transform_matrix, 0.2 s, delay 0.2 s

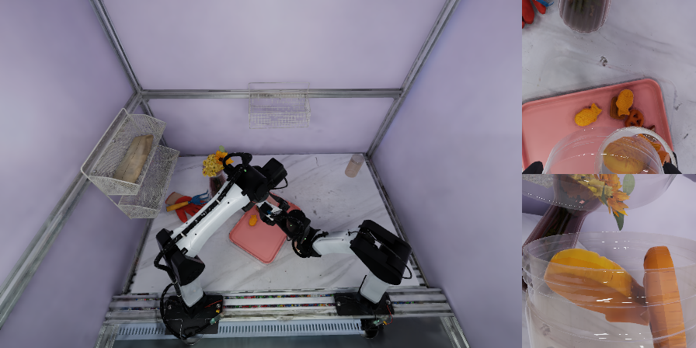R 334 47 178, 79 61 -4, 53 -67 52, 63. L 304 105 270, 52 19 -83, 66 -71 25, 66. Camera -118 67 899, 63 -1 -78, -2 -100 0
right matrix: -0.289 0.535 0.794 0.334 0.436 -0.665 0.606 0.047 0.853 0.521 -0.041 0.178; gripper: 0.063
left matrix: 0.543 0.660 0.519 0.304 0.681 -0.708 0.188 0.105 0.491 0.251 -0.834 0.270; gripper: 0.066

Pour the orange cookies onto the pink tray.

right matrix: -0.311 0.526 0.792 0.333 0.410 -0.677 0.611 0.049 0.857 0.515 -0.005 0.190; gripper: 0.051
left matrix: 0.532 0.658 0.534 0.312 0.699 -0.697 0.163 0.095 0.479 0.287 -0.830 0.267; gripper: 0.050
